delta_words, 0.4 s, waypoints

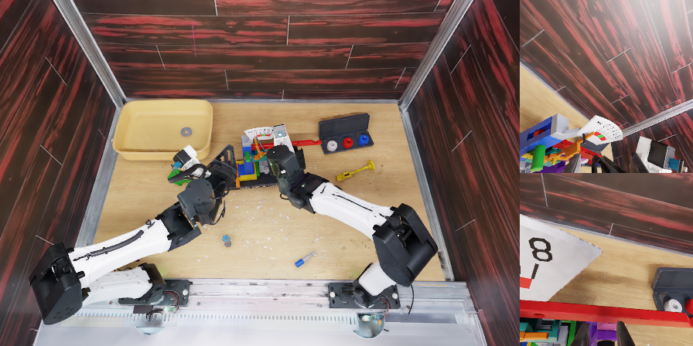R 65 776 527, -2 39 92, 98 -18 10, 20. L -93 681 444, 24 3 97, 51 -86 -10, 35. Camera 981, -1 87 49, 100 1 0

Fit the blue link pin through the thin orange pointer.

R up 2 near 1 tipaway 0 close 1 L right 49 down 66 near 76 tipnear 2 cw 19 tipleft 23 open 1
